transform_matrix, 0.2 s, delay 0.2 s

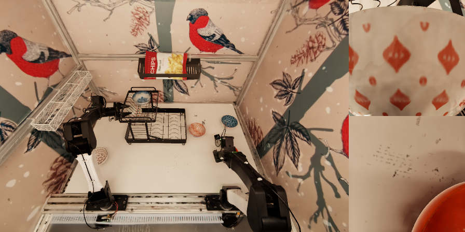R 256 -321 49, 50 -11 -86, 17 -96 22, 40. L 504 261 173, 41 -87 -28, 89 32 33, 46. Camera -139 -32 861, 65 -1 -76, 0 -100 1
right matrix: 0.846 0.175 0.504 0.256 0.263 -0.959 -0.108 -0.321 0.465 0.224 -0.857 0.049; gripper: 0.040
left matrix: 0.197 0.888 0.415 0.504 0.384 0.319 -0.867 0.261 -0.902 0.330 -0.278 0.173; gripper: 0.046

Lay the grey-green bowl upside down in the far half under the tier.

right matrix: 0.846 0.173 0.505 0.256 0.262 -0.959 -0.109 -0.321 0.465 0.224 -0.856 0.049
left matrix: 0.007 0.967 0.256 0.521 0.392 0.233 -0.890 0.225 -0.920 0.107 -0.377 0.145; gripper: 0.001
